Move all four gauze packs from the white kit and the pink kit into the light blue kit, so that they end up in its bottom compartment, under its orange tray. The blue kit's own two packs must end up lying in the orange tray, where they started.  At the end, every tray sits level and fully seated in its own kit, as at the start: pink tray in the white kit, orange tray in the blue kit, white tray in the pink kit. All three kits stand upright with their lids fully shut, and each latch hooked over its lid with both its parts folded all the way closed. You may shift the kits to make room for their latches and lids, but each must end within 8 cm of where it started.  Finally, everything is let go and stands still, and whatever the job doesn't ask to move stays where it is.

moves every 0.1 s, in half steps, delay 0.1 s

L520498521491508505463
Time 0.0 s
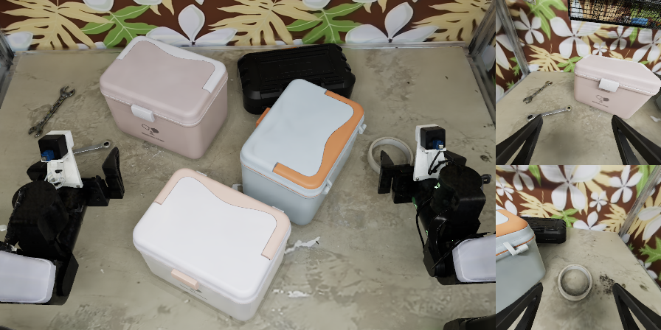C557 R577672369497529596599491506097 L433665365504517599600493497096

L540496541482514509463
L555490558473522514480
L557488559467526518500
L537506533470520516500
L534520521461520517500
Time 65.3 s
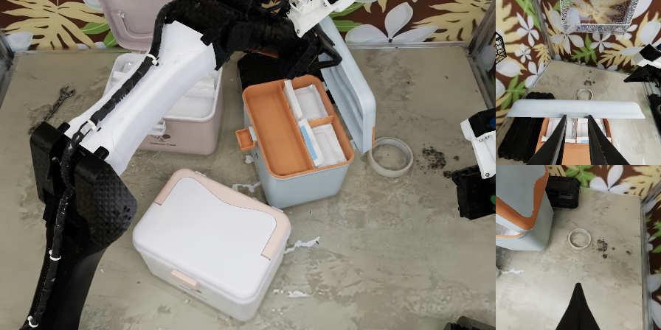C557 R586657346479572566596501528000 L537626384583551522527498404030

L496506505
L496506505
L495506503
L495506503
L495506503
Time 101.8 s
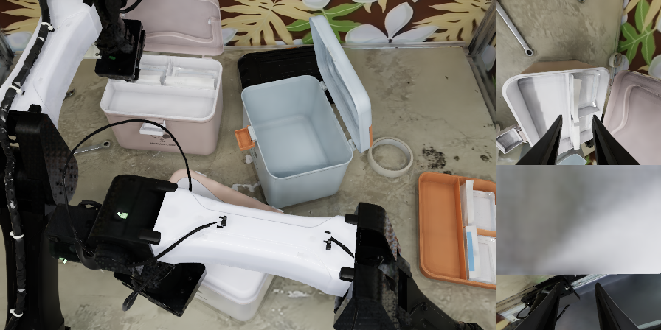C557 R476663301504600504589498454049 L450657404503593536509464593042

hold
hold
R504508510508500497511
R506514517515500493511
R508518521520498490506
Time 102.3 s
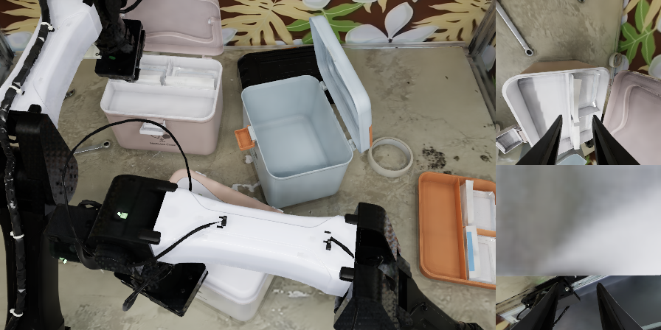C557 R477663302506600506588498453059 L450657404503593536509464593042

R503514517515498493500
R503518512512498493500
R504524507510498494500
R504526507510498494500
R503526505510498494500
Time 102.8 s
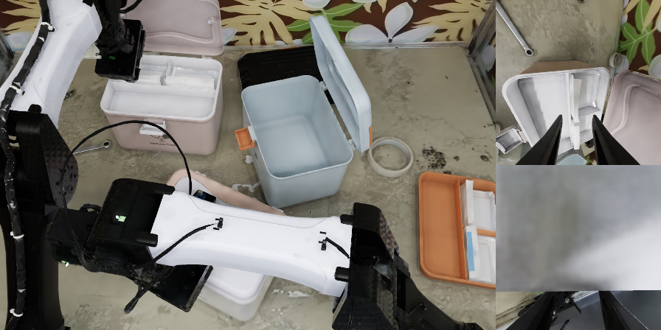C557 R479666305511598514588497453059 L450657404503593536509464593042

R497518507511498498500
R497514507511500498500
R499512506508500497500
R500508507506500499500
R499508506
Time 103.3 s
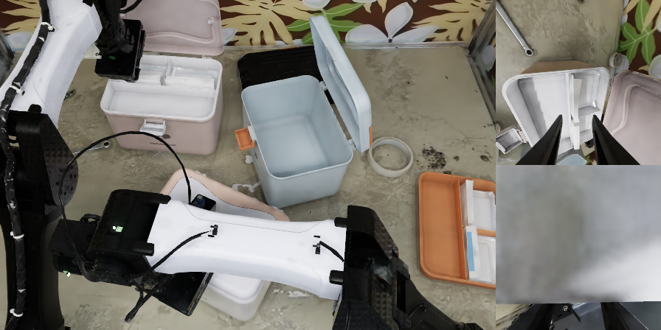C557 R479667305512598517588497453059 L450657404503593536509464593042

R499508506
R499508506
R499508506
R500508504
R502506503
R502504503
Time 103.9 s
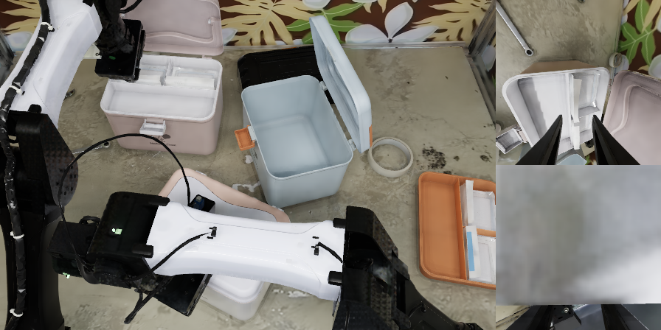C557 R478668306512598519588498453059 L450657404503593536509464593042

hold
hold
R502500499500498500475
R502498499500498500475
R501498497500498500486
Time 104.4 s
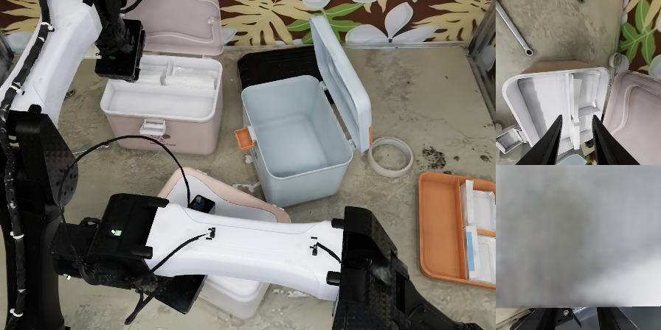C557 R479669306513597519588498453043 L450657404503593536509464593042

R499498498498500501492
R499498498498500501492
R499498498498500501492
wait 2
R509494492498490501490
R520490487498482501490
R535490481498472501490
R543490474498466501490
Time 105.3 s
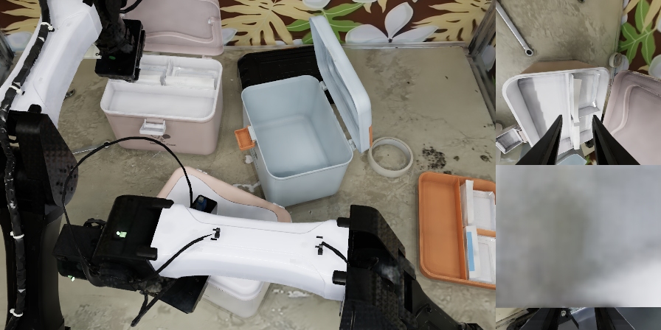C557 R481669306511597521591499458042 L450657404503593536509464593042

R548490471497460499490
R548490468496458500490
R550490467494456499490
R550490467494456499490
R550488467493454497490
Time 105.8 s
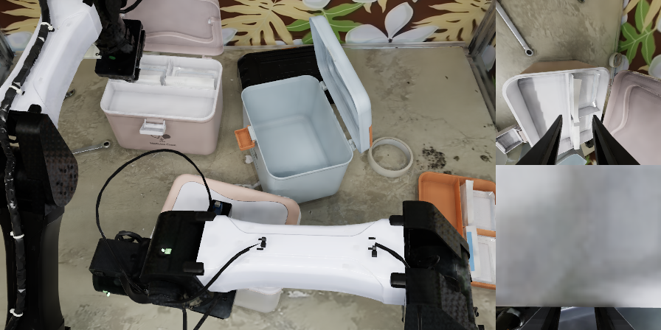C557 R490669303506597524598500478042 L450657404503593536509464593042

R552488466493454497490
R553488465493452497490
R554488466493454497490
R540488470491464496490
R535488473491466496490
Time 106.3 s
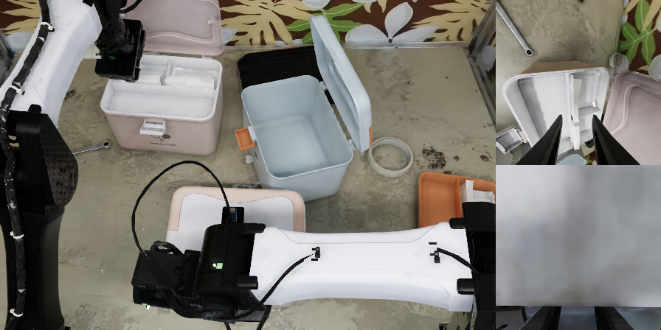C557 R499669301501597525600499500042 L450657404503593536509464593042

R533488473492468498490
R535488473492468498490
R534488475491472496490
R529490475492474498490
R527492476492476498490
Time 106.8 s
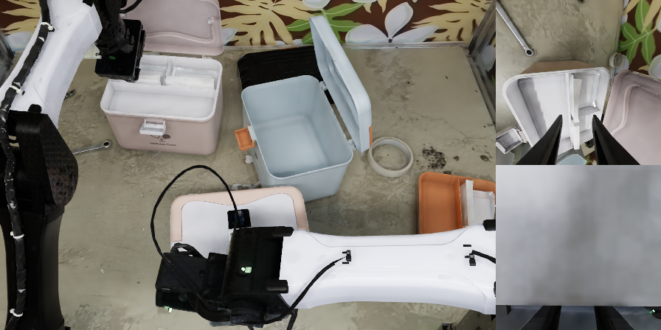C557 R503669300498597525599499512042 L450657404503593536509464593042

R530494477492476498490
R530496477492476495490
R524496478492480495490
R520496478492484495490
R518496480492486495490
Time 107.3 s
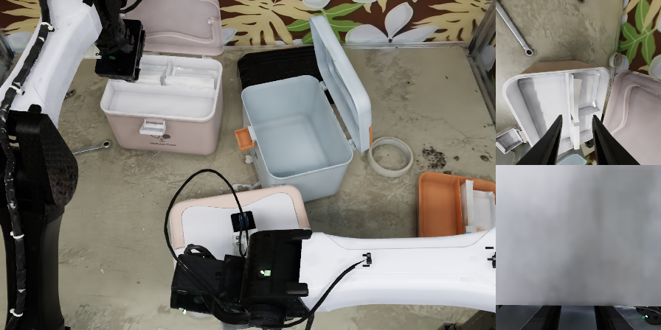C557 R505669299495597525598500519042 L450657404503593536509464593042

R518496480492488495490
R518496480492488495490
R518496480492490495490
R516496481492490495490
R511496484493494497490
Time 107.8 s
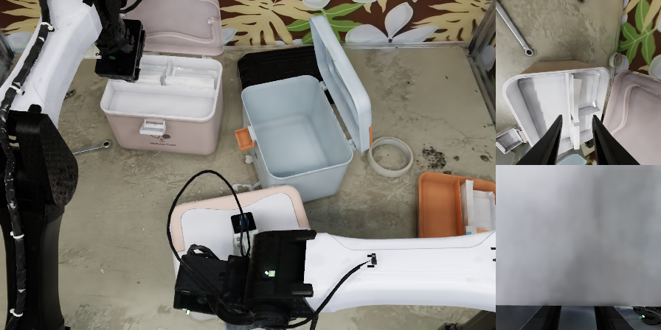C557 R506669298495597523597499523042 L450657404503593536509464593042

R508496490496496498490
R504496495
hold
hold
hold
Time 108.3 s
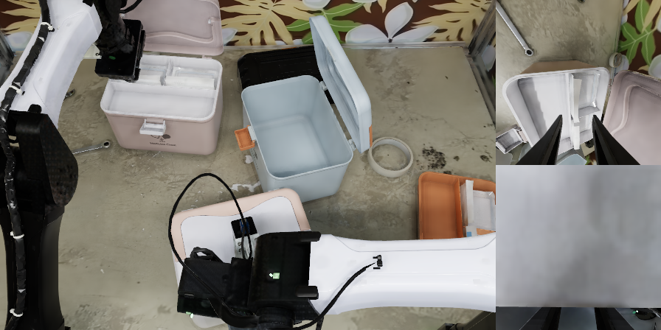C557 R508668296496598521597499526042 L450657404503593536509464593042

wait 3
R499498503500504500518
R499498503500502500518
R497498502501502502513
R484498505503502508500
R480498505501502509500
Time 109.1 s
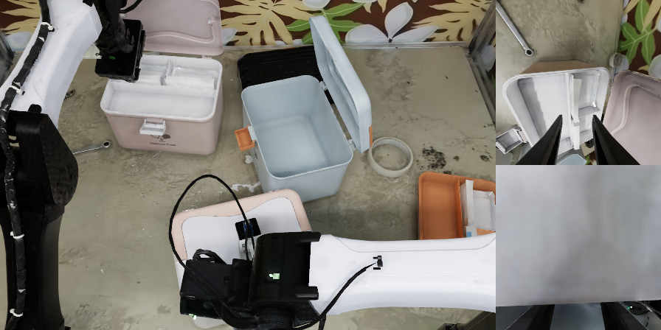C557 R510669296500598520596495526059 L450657404503593536509464593042

R483498506501502509500
R483496503515502512500
R486494499527502514500
R490498504537502515500
R494504513542504514500
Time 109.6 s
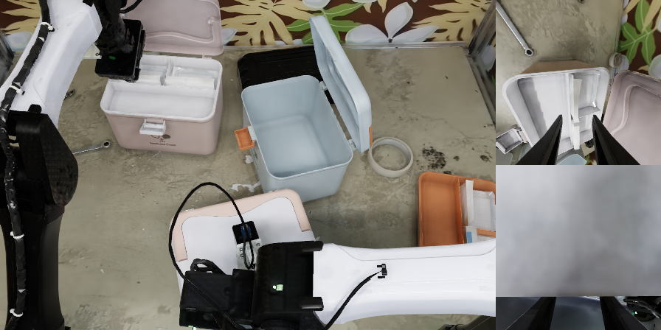C557 R508668294494596528596497528059 L450657404503593536509464593042

R495504522532508511500
R492500521521508508500
R492496517513508506500
R496500512508506505500
R498502508507504503500
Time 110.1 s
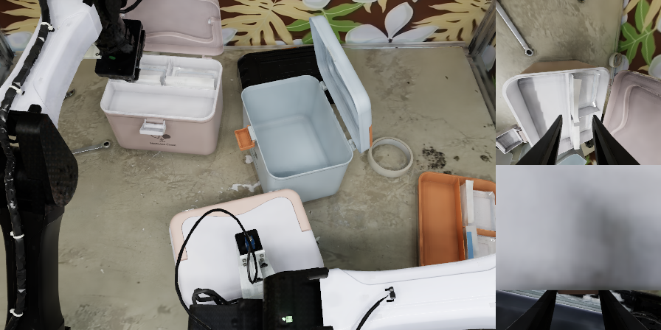C557 R508668296492591540597498526059 L450657404503593536509464593042

R497502507
R500504504
R501504502
R503504501
hold
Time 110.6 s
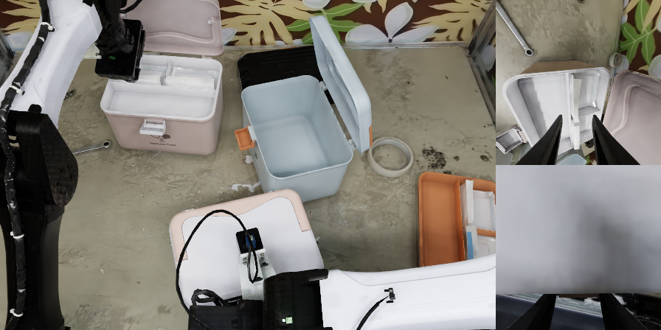C557 R507668297491590542597498524059 L450657404503593536509464593042

hold
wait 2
R500502500499500498475
R500500500499500498475
R500500500499500498487
R500500500499500498492
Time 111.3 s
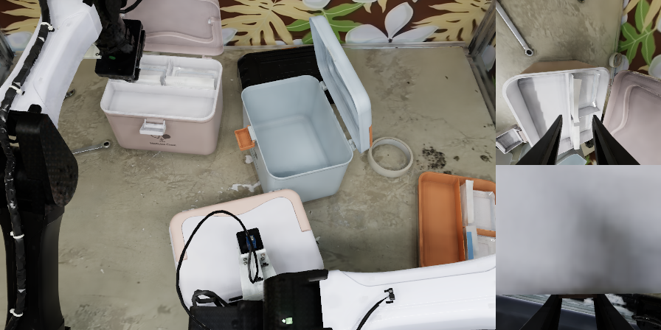C557 R508669297491590542597498524043 L450657404503593536509464593042

R500500500499500498492
R500500500499500498492
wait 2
R501502494491498496490
R504502488480496494490
R506502482471496492490
R507502477465494489490
R508500474459494487490
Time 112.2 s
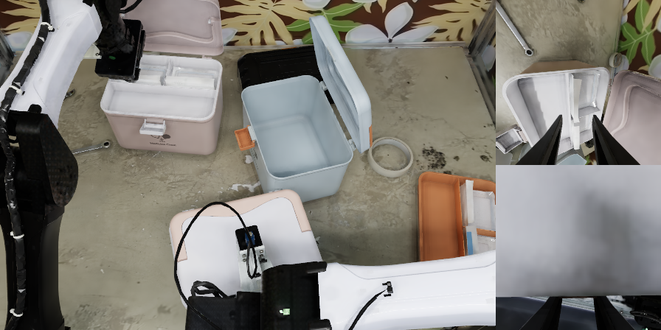C557 R508668297493594535597498524043 L450657404503593536509464593042

R509496473452494487490
R511492472448494485490
R513490471446492484490
R511484472447494486490
R512480474449494487490
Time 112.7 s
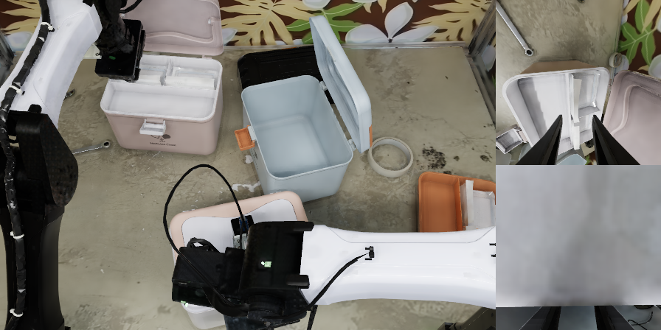C557 R507667295500600508597498523043 L450657404503593536509464593042

R509480480463494490490
R508480486475496494490
R506482491489496497490
R505482497500498500490
R502484499514498503490
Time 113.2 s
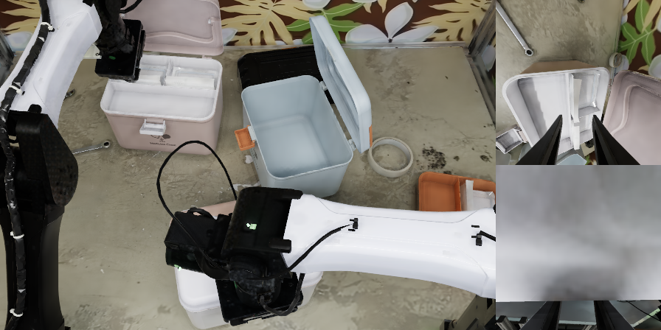C557 R507665294503600494597498523043 L450657404503593536509464593042

R500484504525500506490
R500484504537502510490
R503484505542502514490
R505484504543502516490
R504484502542502514490
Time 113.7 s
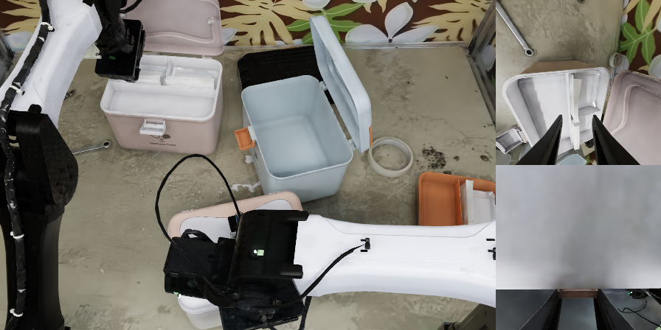C557 R507664294499599513597498523043 L450657404503593536509464593042

R504486502542502514490
R503488505542502514490
R505490504543502516490
R505490504544502515490
R504488507544502515490
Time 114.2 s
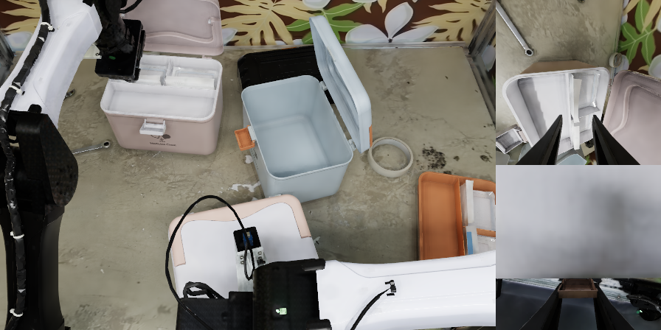C557 R507664293493593537597498523042 L450657404503593536509464593042

R504488507544502515490
R503488508547502516490
R504488507551502518490
R504490507552502520490
R504492510555502520490
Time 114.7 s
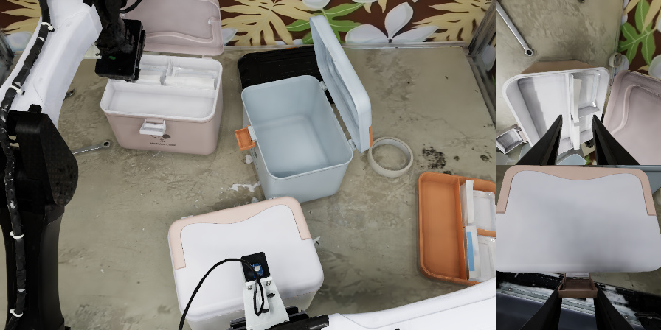C557 R508664291486578561597499524042 L450657404503593536509464593042

R502494511558504521490
R498496513559504523490
R498498513559504523490
R501500513559504523490
R500502512555502520490
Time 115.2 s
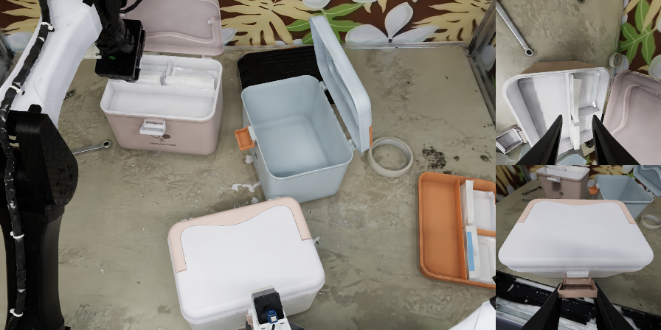C557 R508665291480553583597499525042 L450657404503593536509464593042

R502504511548502517490
R504502510539500514490
R504502507527500509490
R507504503514500503490
R507508500507498500490
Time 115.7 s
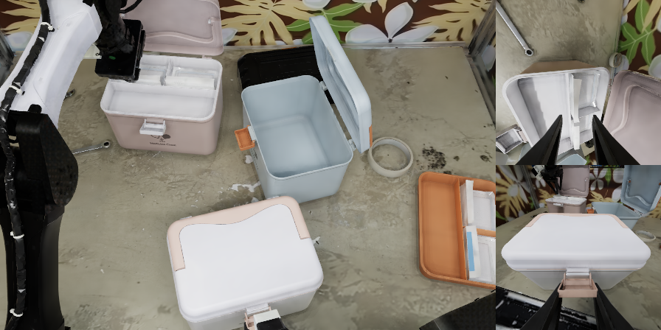C557 R508668292478533592597500524042 L450657404503593536509464593042

R507506500
R507506500
R507506500
R507506500
R507506500
R507506500
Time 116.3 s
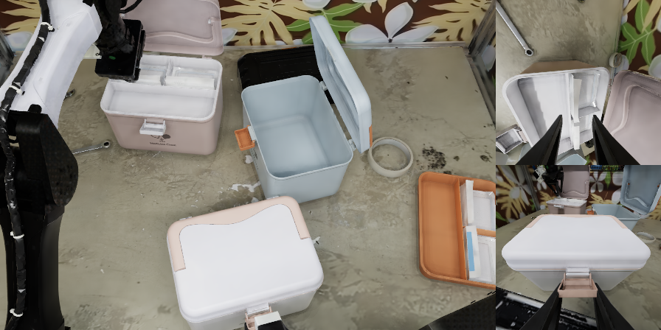C557 R508668292477532592597500525042 L450657404503593536509464593042

R504506500
R503504501
R503504501
R503504501
R503504501
R503504501
R503504501
R503504501
R503504501
R503504501
R503504501
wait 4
R502502499499502498518
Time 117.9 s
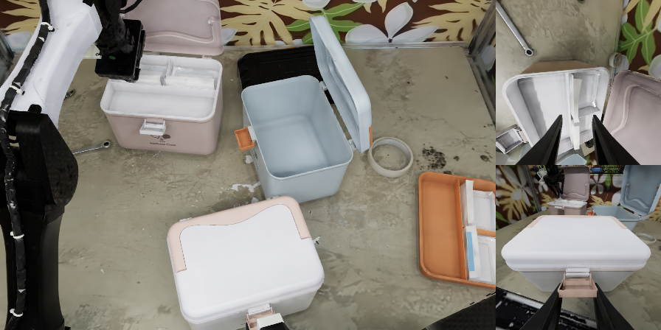C557 R508668292476531592597500525042 L450657404503593536509464593042

R502502499499502498518
R500500500502500499513
R497488502
R494484501505498504500
R496484500505498504500
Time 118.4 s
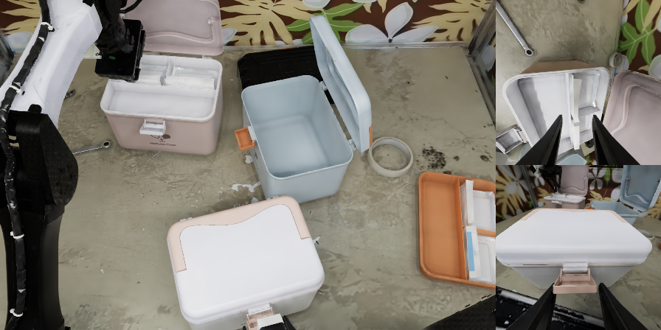C557 R509670292478534592597498524059 L450657404503593536509464593042

R496480500490498499500
R494476499476498496500
R493474497464498494500
R492478495454498493500
R489486493449498489500
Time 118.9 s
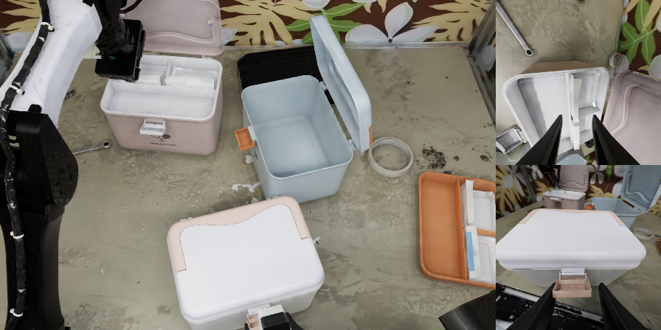C557 R510666292480545587597498523059 L450657404503593536509464593042

R486490490448496488500
R485490488446494489500
R486490485446492489500
R486488485444492490500
R485484483444492490500
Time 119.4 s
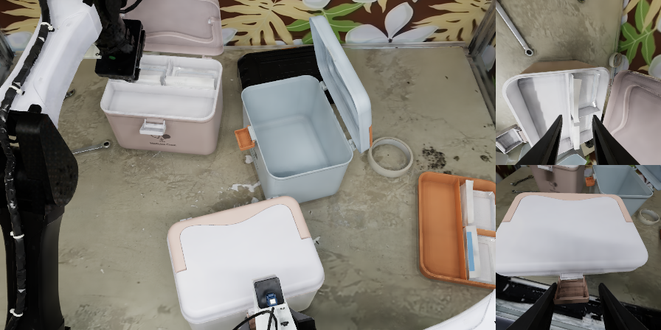C557 R510665293486570570597497522059 L450657404503593536509464593042

R488482484444492490500
R489482483445490491500
R492480484445490491500
R492478484445490491500
R489476483445490494500
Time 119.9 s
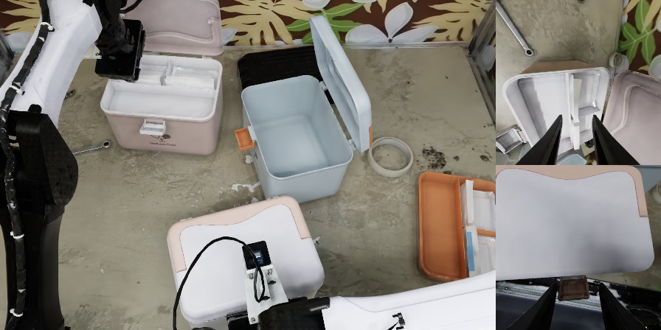C557 R509662293494589545598495521059 L450657404503593536509464593042

R488476481445488494500
R490486480460488496500
R489494479473488498500
R488500481484488501500
R484500486490490504500
